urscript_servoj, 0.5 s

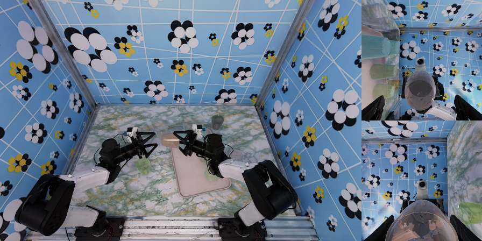R joints 27 89 34 55 -38 91, 320 -23 221, 42 91 0, -1 0 -100, 71. L joints -19 80 26 55 41 -90, 311 81 221, 49 -87 0, 0 0 100, 91. Camera -112 -50 876, 63 1 -77, 0 -100 -1
servoj([0.4791, 1.5540, 0.5955, 0.9577, -0.6567, 1.5815]) # right
rq_move(57) # right
servoj([-0.3266, 1.3890, 0.4486, 0.9563, 0.7239, -1.5731]) # left
rq_move(1) # left

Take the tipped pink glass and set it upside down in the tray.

servoj([0.4791, 1.5540, 0.5955, 0.9529, -0.6600, 1.5765]) # right
rq_move(172) # right
servoj([-0.4309, 1.4373, 0.4757, 0.9882, 0.6200, -1.5797]) # left
rq_move(0) # left
